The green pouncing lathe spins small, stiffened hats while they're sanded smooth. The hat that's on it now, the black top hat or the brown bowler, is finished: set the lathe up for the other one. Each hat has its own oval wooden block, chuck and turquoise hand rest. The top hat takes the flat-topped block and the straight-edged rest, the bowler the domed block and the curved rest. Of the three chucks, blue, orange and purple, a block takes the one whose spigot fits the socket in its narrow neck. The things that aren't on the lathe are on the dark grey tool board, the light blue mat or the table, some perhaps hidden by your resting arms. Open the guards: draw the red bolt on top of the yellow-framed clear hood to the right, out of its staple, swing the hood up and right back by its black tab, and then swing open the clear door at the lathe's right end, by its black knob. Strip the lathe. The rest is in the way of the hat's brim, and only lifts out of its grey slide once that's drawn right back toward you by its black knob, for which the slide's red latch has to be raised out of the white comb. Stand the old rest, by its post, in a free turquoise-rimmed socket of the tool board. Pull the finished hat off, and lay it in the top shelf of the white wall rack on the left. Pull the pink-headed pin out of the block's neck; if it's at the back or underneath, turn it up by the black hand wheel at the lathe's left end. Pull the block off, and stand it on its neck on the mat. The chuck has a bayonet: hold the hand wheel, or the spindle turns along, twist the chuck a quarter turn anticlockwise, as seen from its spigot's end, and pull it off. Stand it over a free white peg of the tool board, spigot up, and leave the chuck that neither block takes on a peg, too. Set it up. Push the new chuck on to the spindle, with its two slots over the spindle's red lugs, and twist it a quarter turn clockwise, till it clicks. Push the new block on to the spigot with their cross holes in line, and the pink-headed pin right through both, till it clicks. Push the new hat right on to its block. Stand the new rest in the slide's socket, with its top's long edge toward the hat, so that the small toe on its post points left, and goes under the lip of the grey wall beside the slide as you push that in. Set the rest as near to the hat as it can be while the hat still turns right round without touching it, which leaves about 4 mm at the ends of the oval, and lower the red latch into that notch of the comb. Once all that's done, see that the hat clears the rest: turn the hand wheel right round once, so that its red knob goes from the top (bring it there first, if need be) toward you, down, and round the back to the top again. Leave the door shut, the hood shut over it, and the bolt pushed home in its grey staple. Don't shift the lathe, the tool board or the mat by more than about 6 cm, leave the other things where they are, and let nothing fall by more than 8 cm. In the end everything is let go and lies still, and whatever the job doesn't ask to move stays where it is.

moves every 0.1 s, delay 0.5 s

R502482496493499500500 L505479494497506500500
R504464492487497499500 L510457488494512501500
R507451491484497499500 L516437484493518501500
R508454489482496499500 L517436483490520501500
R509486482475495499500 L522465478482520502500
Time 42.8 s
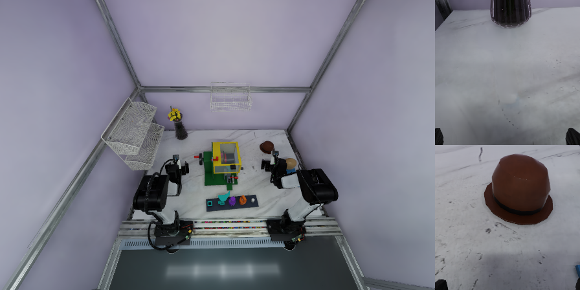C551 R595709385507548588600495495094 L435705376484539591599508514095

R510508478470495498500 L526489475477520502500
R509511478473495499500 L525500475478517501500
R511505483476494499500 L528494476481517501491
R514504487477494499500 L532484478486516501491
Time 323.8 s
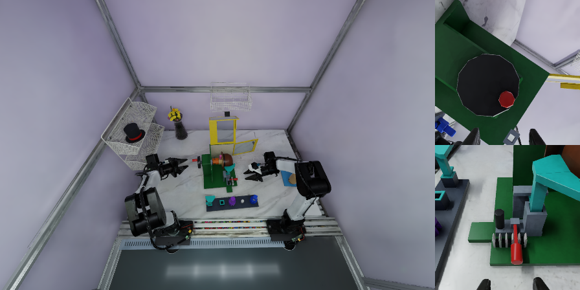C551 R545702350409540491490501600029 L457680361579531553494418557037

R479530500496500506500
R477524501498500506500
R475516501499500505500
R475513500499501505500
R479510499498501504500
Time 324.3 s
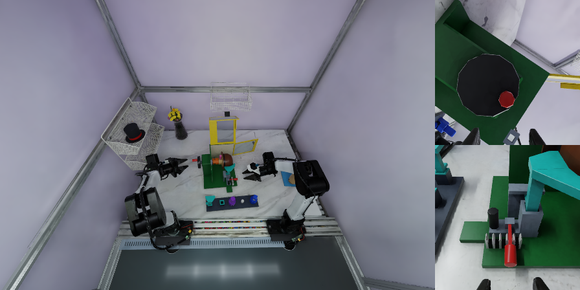C551 R542707351408539491490500600029 L457680361579531553494418557037

R483510498498501503500
R490508499498501502500
R494508498
R498509497497501500500
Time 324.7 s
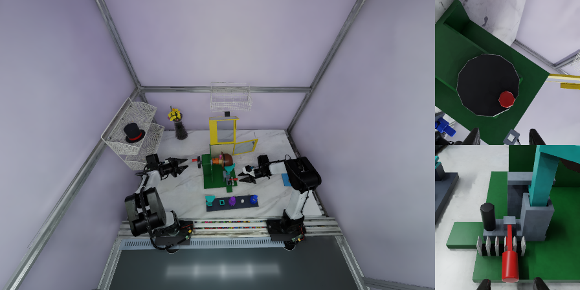C551 R535713351407537491490499599029 L457680361579531553494418557037

R499510495496500500500
R499510494496500499500
R499511494496500499500
R499509494497500500479
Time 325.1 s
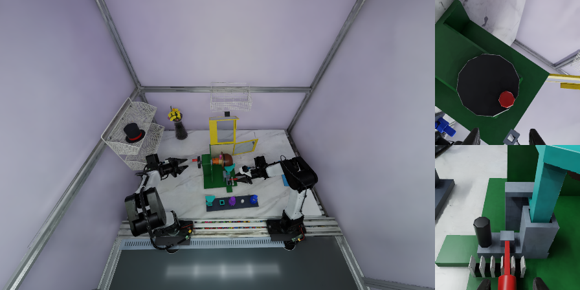C551 R531713352406534491490499600029 L457680361579531553494418557037

R499505497498500500479
R499502500500500500489
R499501501500500500495
R499501500500500500495
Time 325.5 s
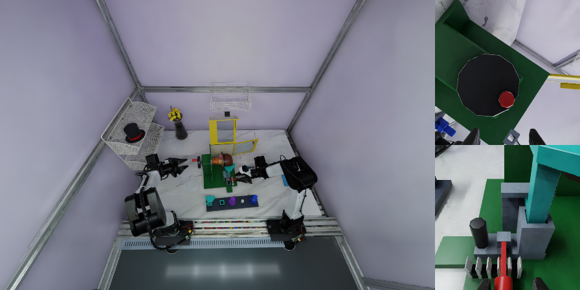C551 R531714352406534491491500600029 L457680361579531553494418557037

R499501500500500500495
R499501501500500500504
R499501501
R499501500500500500490
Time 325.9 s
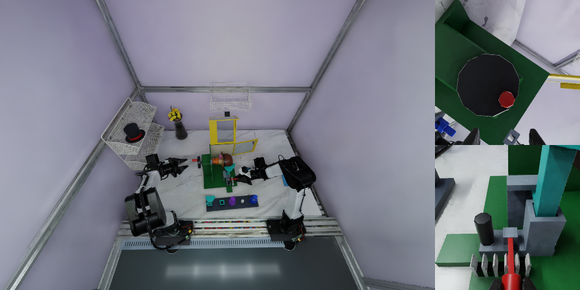C551 R531715351406534491491502600014 L457680361579531553494418557037

R499501500
R500498500501500493504
R499496501502500486500
R499493501503500479500
R499491501503500474500
R499491500503500471500
R498491500503500470500
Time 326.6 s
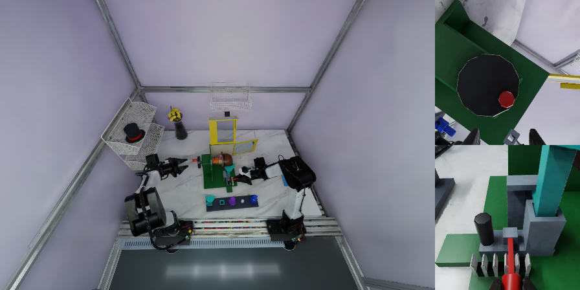C551 R531715351406534491491502600014 L457680361579531553494418557037

R498492500503500470500
R498492499503500470500
R497492499503500470490
R497493499503501470490
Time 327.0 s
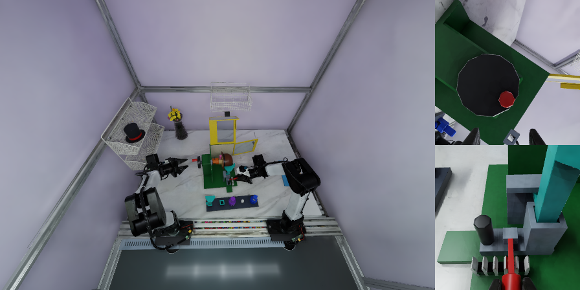C551 R531713351415552491491502600014 L457680361579531553494418557037

R498496500503501479504
R500499500502501487500
R501501497501500494500
R502502495501500496500
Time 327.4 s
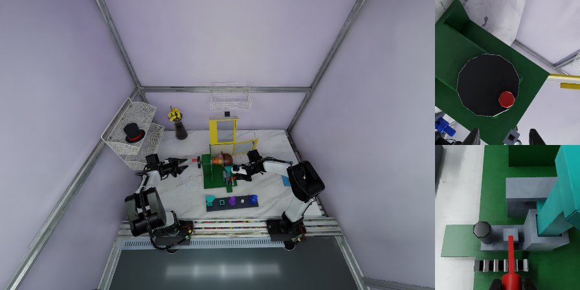C551 R530710351434575492491502600014 L457680361579531553494418557037

R502502493501500497490
R502502490500500497490
R502502491500500497504
R502502493
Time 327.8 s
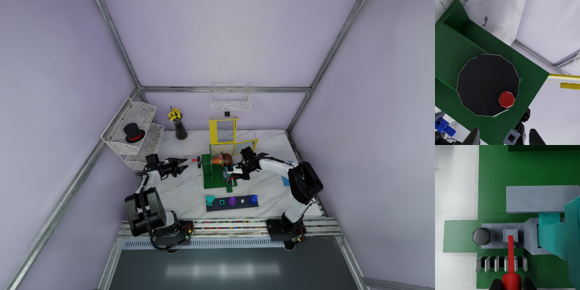C551 R529708351447584494491502600014 L457680361579531553494418557037

R502502494
R502502494
R502502494500500498490
R502502494
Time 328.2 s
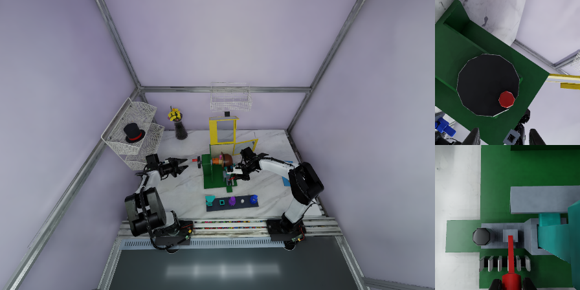C551 R529708350447585494491502600014 L457680361579531553494418557037

R502502494500500498504
R502502494
R502502495
R502502492
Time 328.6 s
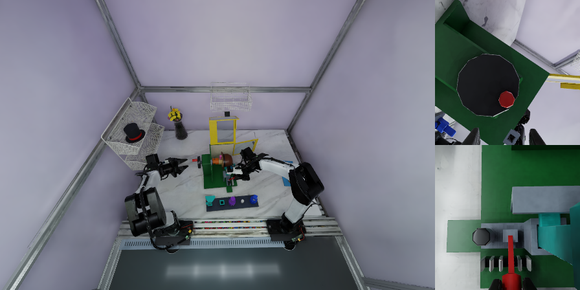C551 R529708350447585494491502600014 L457680361579531553494418557037

R503502490
R502502491
R502502493
R502502497
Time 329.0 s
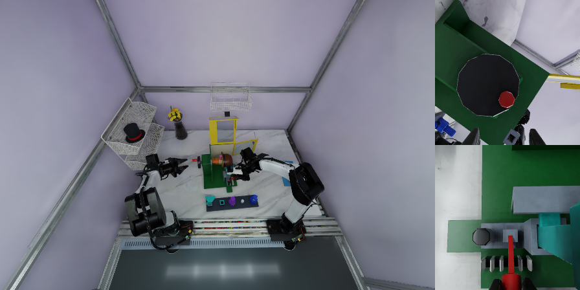C551 R529708349447585494491502600014 L457680361579531553494418557037

R502502499
R502502499
R502502499
R502502498
R502502498
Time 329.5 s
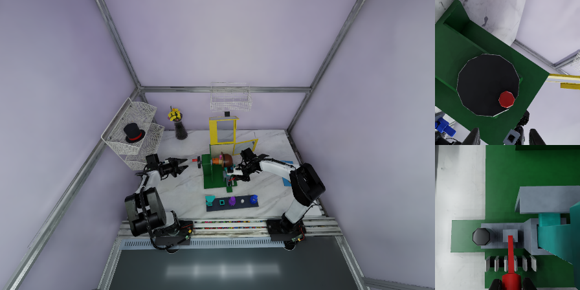C551 R529708348447585494491501600014 L457680361579531553494418557037

R502502499
R501502499
R501502499
hold
R501502499500500499500
R501502499500500501500
R502503499500499502500
R502503499500499504500
R502504499499499506500
R502504499499499507500
R502504498499499508500
R502505498499499510500
R502505498499499511500
R502505497499499511500
R502505497499499511500
R502505498499499511500
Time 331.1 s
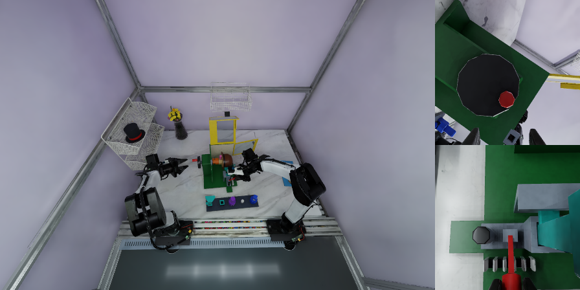C551 R530709349442581494491502600014 L457680361579531553494418557037

R501505498499499511500
R501505499499499511500
R501505499499499513500
R501506499499499514500
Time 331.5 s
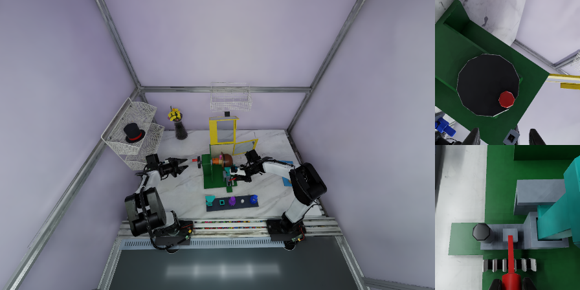C551 R530710349433574493491502600014 L457680361579531553494418557037

R501506499499499516500
R500507499499499517500
R500507499499499518500
R499506500499499519500
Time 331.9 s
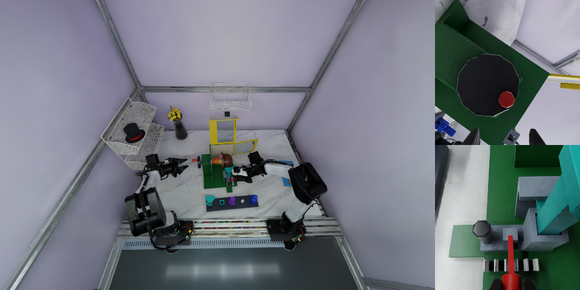C551 R531711348425566492491502600014 L457680361579531553494418557037

R499506500499499518500
R498505500499499518500
R498505500499500518500
R498505500499500518500
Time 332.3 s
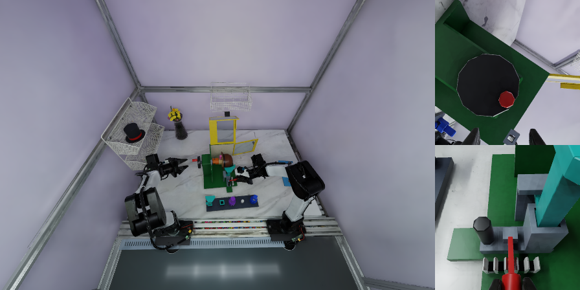C551 R531713348415552491491502600014 L457680361579531553494418557037

R498503499500500512490
R498503499500500506490
R498503499500500502504
R498504499
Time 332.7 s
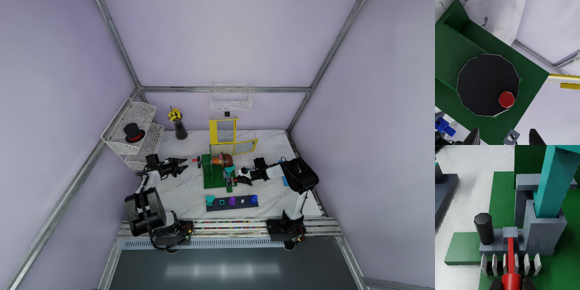C551 R531715349406534490490502600014 L457680361579531553494418557037

R499504499499500499517
R499504499500500499516
R499503499500500499511
hold
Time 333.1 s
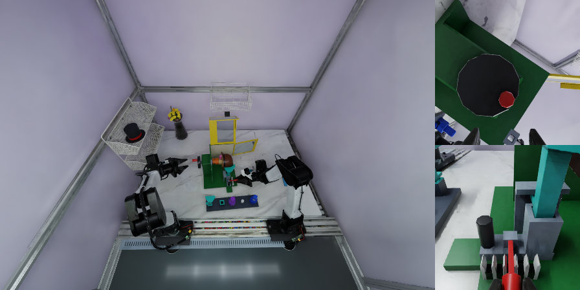C551 R531715349403523490490501600014 L457680361579531553494418557037

R501498501
R501497501
R501497501
R501498500
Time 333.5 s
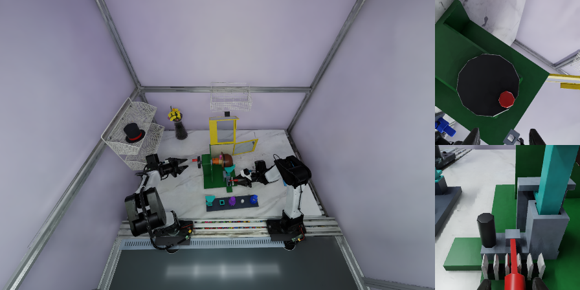C551 R530716348404524490490502599029 L457680361579531553494418557037

R508496501
R516494501
R522489502501499500500
R523485502501499499500
R519478500502497497500
R516474496501497496500
R515472494501497494500
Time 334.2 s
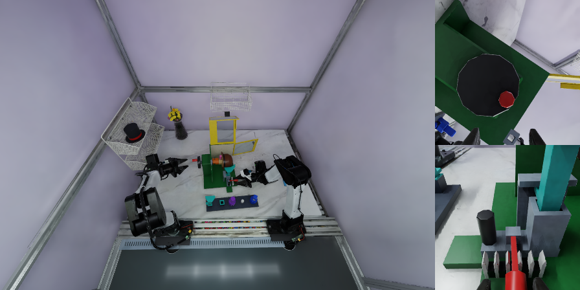C551 R532717348404525490491502600029 L457680361579531553494418557037

R515473493500498492500
R516474494499498490500
R516474495499499489500
R512482494498499491500
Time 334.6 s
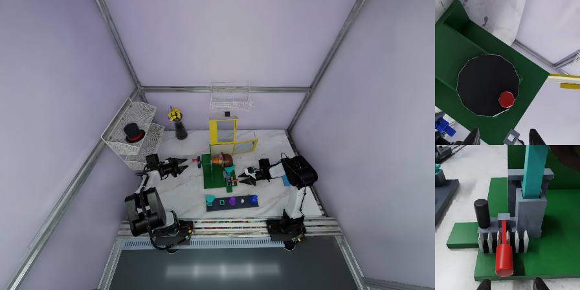C551 R538713351404528492492501600029 L457680361579531553494418557037

R508490493498499494500
R504496494498499496500
R503497497
R502495499
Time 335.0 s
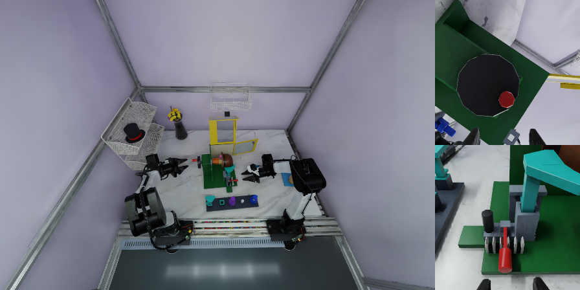C551 R543705351407536492491499600029 L457680361579531553494418557037

R502494500
R501494501
R501494502
R500496501
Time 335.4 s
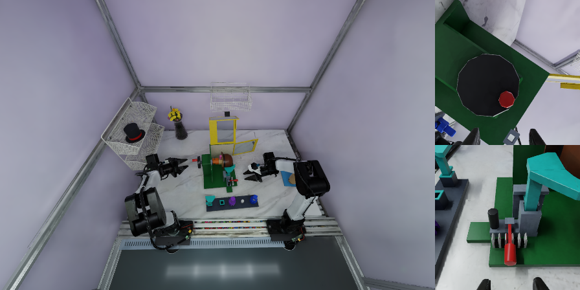C551 R544704350409540490490502599029 L457680361579531553494418557037

hold
hold
hold
hold
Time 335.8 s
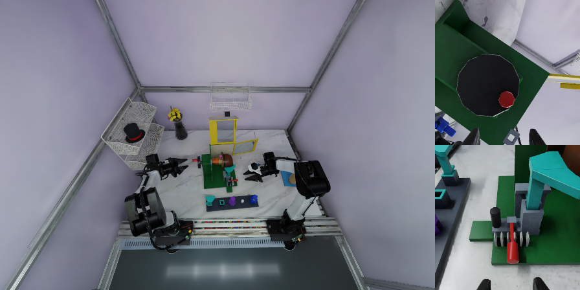C551 R544702350409541490490501599029 L457680361579531553494418557037

R506497507494504502500 L510503506500500501500
R513494513487507503500 L519505512500499502500
R518491518482510504500 L526509517
R517493517477511505500 L527510521
R516495512473511506500 L517507521501496502500
R515494511472511507500 L510507520501496501500
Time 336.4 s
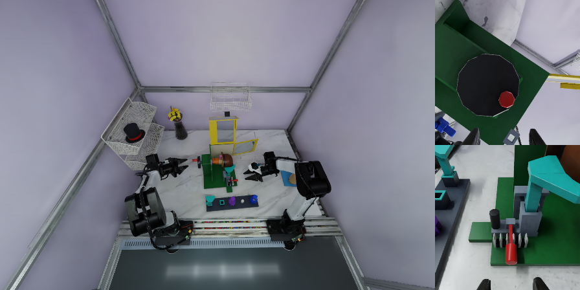C551 R545702350409541490490501600029 L457680361579531554494418557037

R516493512472511508500 L503505514501496501500
R515492512472511508500 L501505509500497501500
R515492512471512508500 L500504505
R515492513471512508500 L500505503
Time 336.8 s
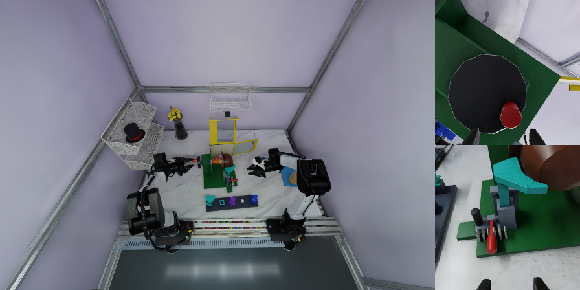C551 R552698358408539496502513599029 L467682364580532551496418557037

R515492514471512508500 L501505502
R516493515471512508500 L501505502
R516493515470513508500 L501505502
R516493516470513509500 L501504501
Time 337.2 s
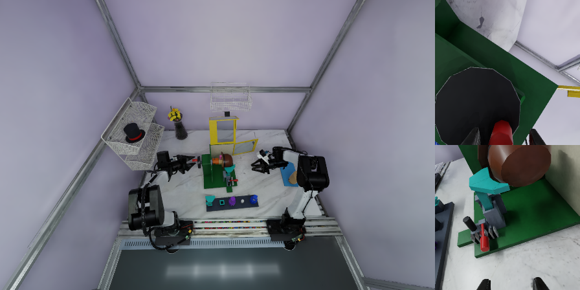C551 R558695364406535500512533594029 L467683367578532553495418556037

R516493518469514509500 L500502500500499500471
R516494520469514509500 L500501500500500500471
R515495521469514509500 L500500500500500500484
R513495522470514509500 L500499500500500500493
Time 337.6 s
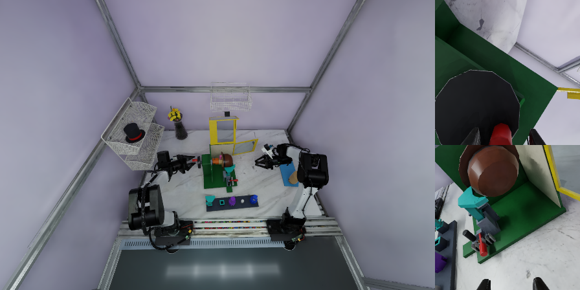C551 R564692370405532505522552583029 L468683368578533554495418557037

R511497522470513508500 L500499500500500500493
R509499523471513508500 L500499500500500500493
R508500525472513507505 L500496501
R507502526474513507505 L500493502
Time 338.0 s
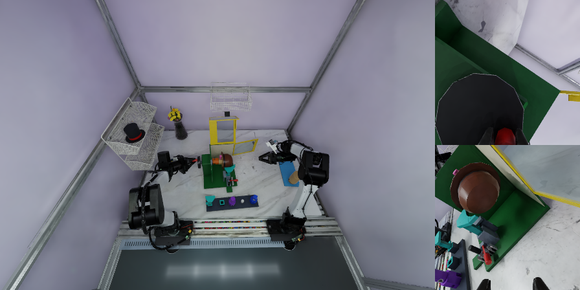C551 R570689377405529511529570565029 L468684368577533554495418557016

R506503529476512506506 L500496503
R505505530477512505500 L500500504
R503507531477511505505 L500500505
R502508528479510504500 L500500504
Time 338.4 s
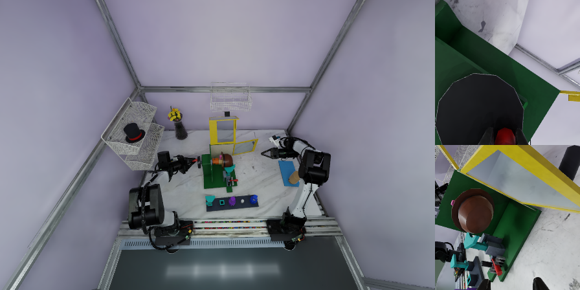C551 R574686383406529516533585542032 L468684368577533554495418557016

R501510526481509503500 L500500503
R500511518486506502500 L500500502
R499512516488505501500 L500500502
R498512515490504501500 L500500502
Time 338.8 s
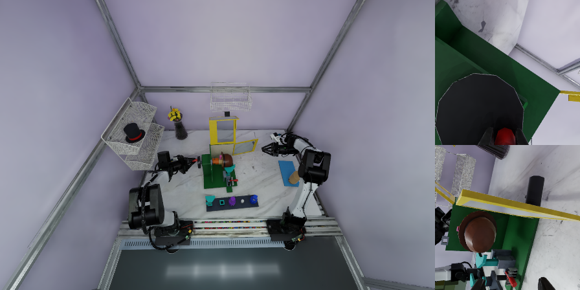C551 R576684391407529521533592520038 L468684368577533554495418557016

R498512515491504501500 L500500502
R498512515492503501500
R498512516492503500500
R498512516492503500500
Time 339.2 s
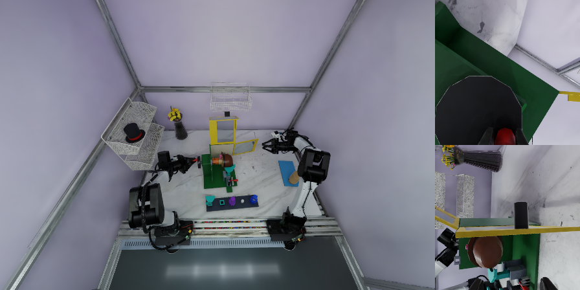C551 R577683396408530524532595504040 L468684368577532554495417556016

R497512512494502500500
R497513509495501500500
R497513507497500500500
R497513507
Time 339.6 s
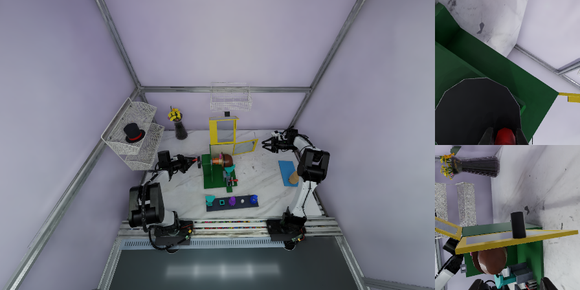C551 R577683399409532526531595495040 L468684369577533554495418556016

R497513505
R497513505
R498511504
R499506503
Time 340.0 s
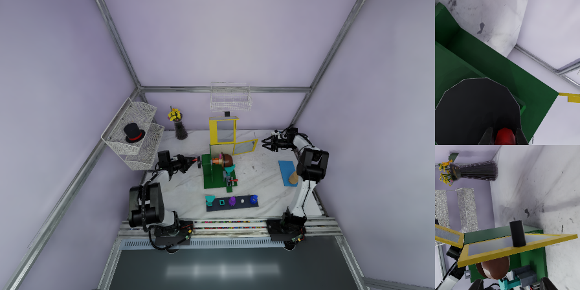C551 R577683401409533526531595491040 L468684369577533554495418557016

R500501502
R500498502
hold
hold
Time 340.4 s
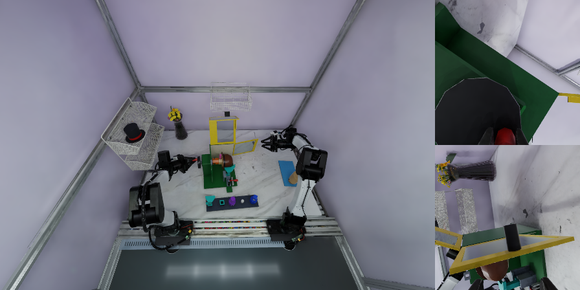C551 R577686401409533525531594488040 L468684369577533554495418557016

hold
hold
R488503508 L500497496
R477506517500498499500 L501494492
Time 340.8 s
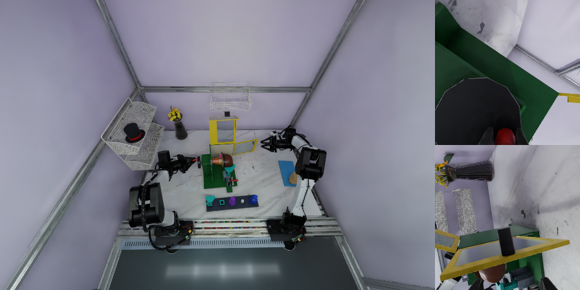C551 R577686402409533525531594489040 L468684369577533554495418557016

R475507519 L501493491
R475510517 L501495487
R478512512 L502497484
R483510509 L502501481503500500490
R487511506 L502504481503501500490
R493508503 L502507483503501499490
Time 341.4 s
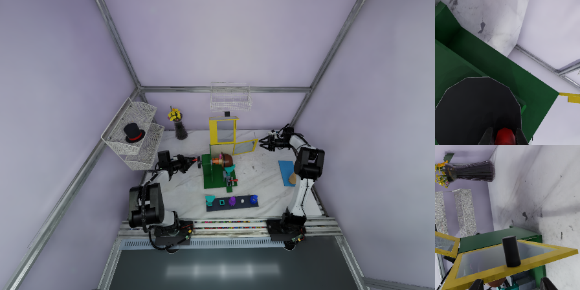C551 R571686406409533523532594491040 L468684368577534554495419558016

R498507501 L502508486504501499490
R500507500 L502510488505502499490
R501506499 L501510491505502499490
R501507498 L501512493504502499490
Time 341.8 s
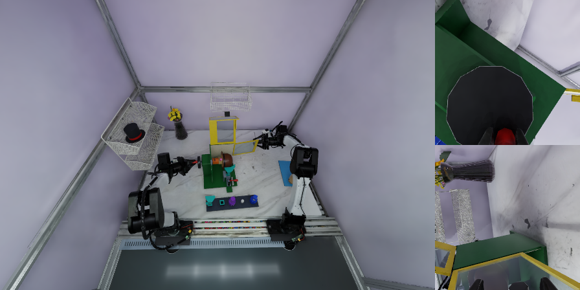C551 R564688409409534523533594491040 L468686364576535554495420560016

R501507498 L501516494502502499490
R501506498498500500470 L501518497502502499490
R501504499499500500470 L501517500502502499490
R500502499499500500484 L500516503503502499490
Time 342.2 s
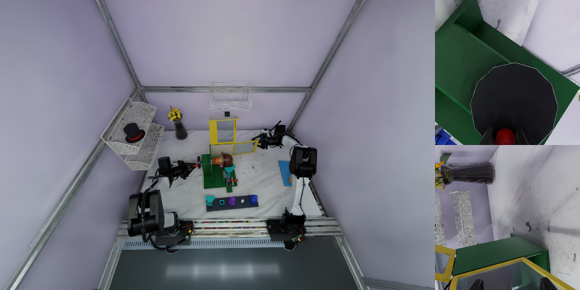C551 R563688410409534523532594491040 L468689361576535555495419558016

R500499499500500501494 L500515505503502499490
R500499499500500501494 L499512508502502499490
R500499499500500501494 L499511509
R505498485500502502504 L499508510
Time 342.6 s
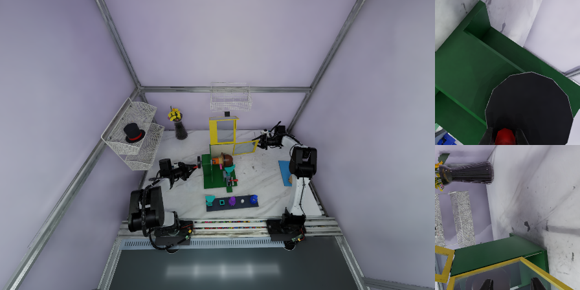C551 R564690409409535524533594489016 L468694362576535555495419558016

R511498471500504502500 L499507510
R511498470499504501500 L499506506
R509498468500505500500 L499504506
R507497467501507500500 L499504507
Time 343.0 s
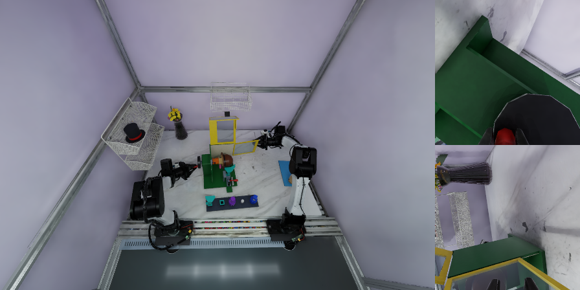C551 R564690409409535524533594489016 L468698366576534555495418557016

R505498470501506499500 L499504506
R502497472501507499500 L499502507
R501497471502508499500 L499502507
R501497474501507499500 L499503506
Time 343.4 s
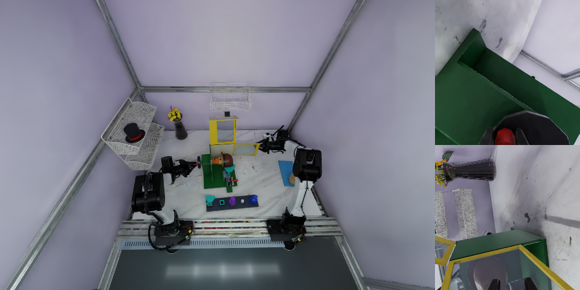C551 R566690401408530526528595489016 L467698370577533555495417556016

R498497474502508499500 L499501506
R498497475502509499500 L499499507
R499497479503508499500 L499499508
R497497480504509499500 L499494509
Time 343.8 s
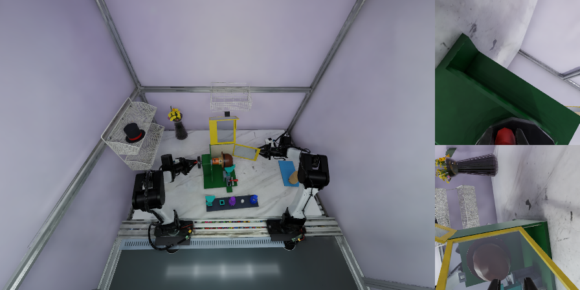C551 R565690388409528530525596488015 L467696373577532555495416555016

R495497478504510499500 L499490508
R496497481504509499500 L498490508
R491496480504509499500 L498486507
R486497477504508501500 L497483506503498501490
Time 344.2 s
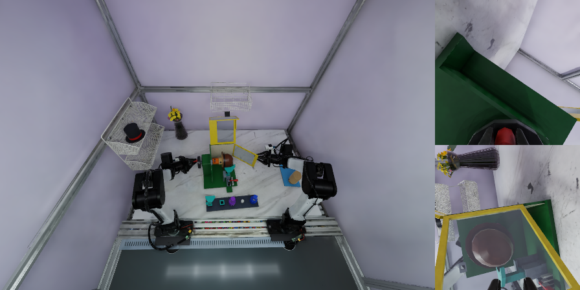C551 R561690376409527533523596485015 L467694374578532554495418557016

R485497477503507501500 L497482505504498501490
R480497476503506501500 L497478504505498501490
R474497474503505502500 L497476501505499501490
R473497473503504502500 L498476500504499500490
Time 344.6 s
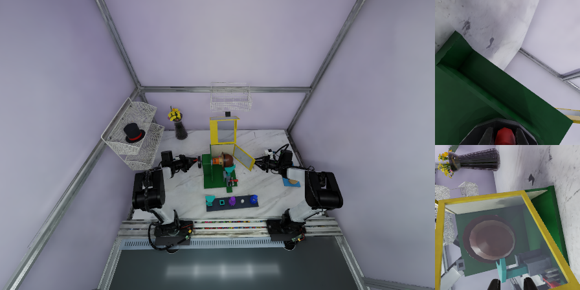C551 R558690370412526540521596485015 L468694375578534552495420559016

R469497475503503502500 L498477495504499500490
R469497478503502502500 L498479493503499500490
R472498480503500502500 L499482492
R475498484503500501500 L499484490
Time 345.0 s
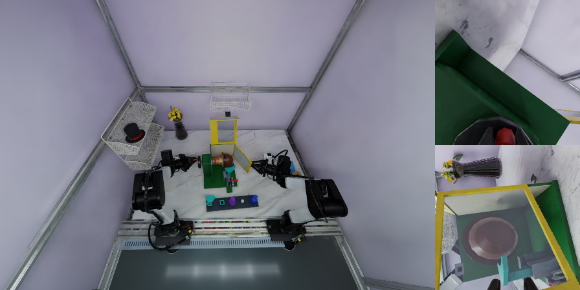C551 R552690364417525550519597484016 L468691375578534553495420559016

R478498486503499501500 L499486489
R479498487503499500500 L499487489
R484498488503497500500 L499489491503500500490
R488498490503496500500 L499491490503500500490
